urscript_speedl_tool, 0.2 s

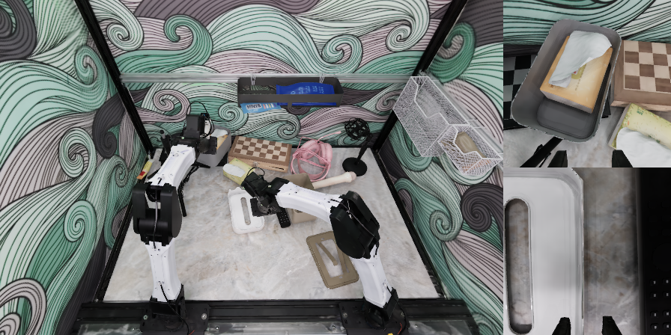R 46 820 491, -5 93 36, 98 -2 19, 24. L -169 674 702, 9 67 74, 99 0 -12, 32. Camera 878, 0 76 65, 100 0 0

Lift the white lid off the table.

speedl(in_tool([-0.024, 0.000, 0.049, 0.01, 0.01, 0.01]), a=5) # right
rq_move(189) # right
speedl(in_tool([0.000, 0.000, 0.000, 0.00, 0.00, 0.00]), a=5) # left
rq_move(164) # left
